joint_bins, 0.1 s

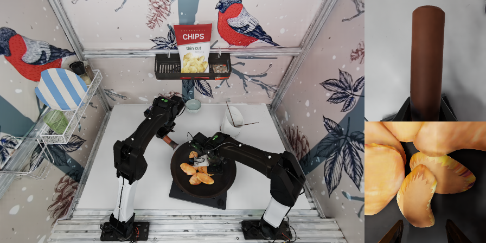R joints 47 102 81 -70 14 -40, 251 -101 105, 15 -17 -97, 99 -4 15, 54. L joints -28 122 126 -91 -21 -80, 391 162 182, 20 29 -94, 80 -60 -2, 31. Camera -119 51 884, 64 0 -77, -1 -100 -1

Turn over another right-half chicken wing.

128 128 128 128 128 128 154 128 128 128 128 128 128 70
